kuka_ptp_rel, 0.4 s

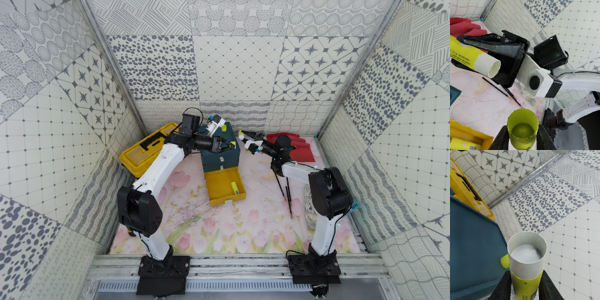R joints 18 112 70 54 -42 -49, 477 -26 290, 48 86 15, 42 -38 82, 24. L joints -19 99 95 -36 57 -9, 377 36 329, 12 -94 -33, -66 -32 68, 24. Camera -110 63 901, 63 -1 -77, -1 -100 0

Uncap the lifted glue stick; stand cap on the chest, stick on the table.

R: PTP_REL {A1 0.18, A2 0.43, A3 -2.37, A4 -0.15, A5 5.49, A6 4.67}
R: GRIP(0.4)
L: PTP_REL {A1 2.39, A2 7.37, A3 6.73, A4 -0.09, A5 -0.59, A6 11.05}
L: GRIP(0.0)
